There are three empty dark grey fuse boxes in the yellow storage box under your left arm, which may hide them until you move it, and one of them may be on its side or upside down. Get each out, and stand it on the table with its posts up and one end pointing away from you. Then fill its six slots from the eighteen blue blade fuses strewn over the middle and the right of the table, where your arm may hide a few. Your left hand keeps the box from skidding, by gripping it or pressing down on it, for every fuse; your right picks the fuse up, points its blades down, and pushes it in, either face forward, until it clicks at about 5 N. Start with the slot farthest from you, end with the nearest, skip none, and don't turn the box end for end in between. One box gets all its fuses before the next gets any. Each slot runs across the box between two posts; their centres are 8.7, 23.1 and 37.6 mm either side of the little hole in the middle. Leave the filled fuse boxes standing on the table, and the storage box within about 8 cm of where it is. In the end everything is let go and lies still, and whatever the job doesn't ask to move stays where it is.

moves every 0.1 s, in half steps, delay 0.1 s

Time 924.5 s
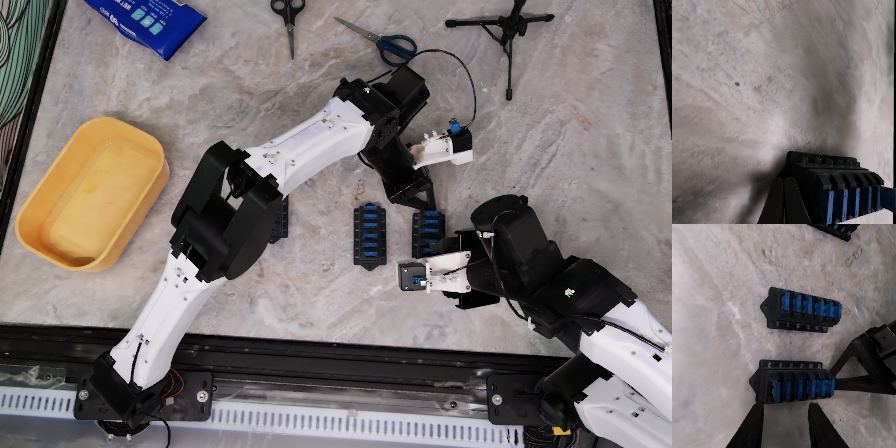C572 R533690302453581534494458591030 L535708327558571460510445417000

R512492501501450466500 L473550495500498520500
R512494499501450466500 L473550495500500520500
R514494499499452466500 L473550495500500520500
R516496496499452466500 L473550495500500520500
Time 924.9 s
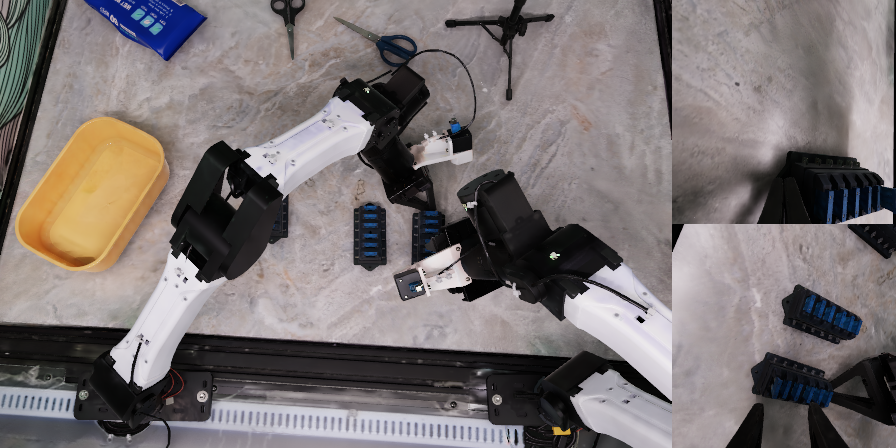C572 R533690302458588522467463587030 L535708327558571460510445417000

R518498496498452464500 L473550495500498520500
R520498498498452464500 L473550495500498520500
R522498498498450462500 L473550495500500520500
R522498498498450460500 L473550495500500520500
